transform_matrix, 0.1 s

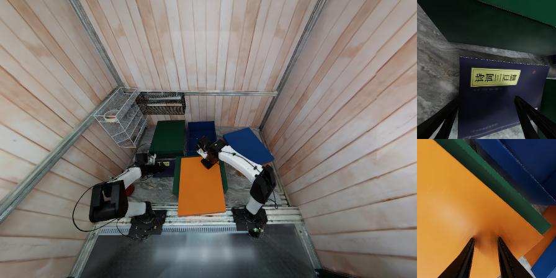R 262 -54 168, 18 17 -97, 69 -72 0, 40. L 302 312 34, 49 -18 -85, 9 -96 25, 90. Camera -118 -50 874, 64 -1 -77, -1 -100 0
right matrix: 0.699 0.692 0.181 0.262 0.671 -0.722 0.169 -0.054 0.248 0.004 -0.969 0.168; gripper: 0.040
left matrix: 0.869 0.089 0.487 0.302 0.200 -0.963 -0.180 0.312 0.453 0.254 -0.855 0.034; gripper: 0.090

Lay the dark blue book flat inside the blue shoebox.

right matrix: 0.711 0.697 0.094 0.250 0.691 -0.717 0.087 -0.064 0.128 0.003 -0.992 0.143
left matrix: 0.889 0.037 0.455 0.296 0.177 -0.947 -0.268 0.293 0.421 0.319 -0.849 0.058; gripper: 0.089
